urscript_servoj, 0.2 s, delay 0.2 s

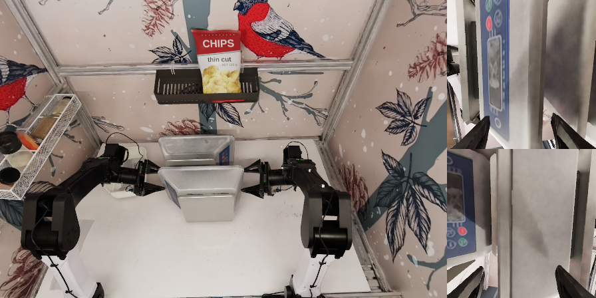R joints -3 103 73 -44 -71 100, 370 -172 181, 16 94 -31, -99 13 -11, 75. L joints -2 108 81 -46 72 -103, 377 128 187, 5 -95 -32, 100 3 8, 64. Camera -125 -85 900, 67 -1 -74, -3 -100 -1
servoj([-0.0555, 1.7983, 1.2761, -0.7634, -1.2385, 1.7439]) # right
rq_move(42) # right
servoj([-0.0376, 1.8859, 1.4102, -0.7973, 1.2505, -1.7969]) # left
rq_move(71) # left

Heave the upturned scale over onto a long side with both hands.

servoj([-0.1350, 1.7470, 1.2263, -0.7566, -1.2405, 1.7571]) # right
servoj([0.0387, 1.8235, 1.3394, -0.7896, 1.2506, -1.7988]) # left
rq_move(70) # left
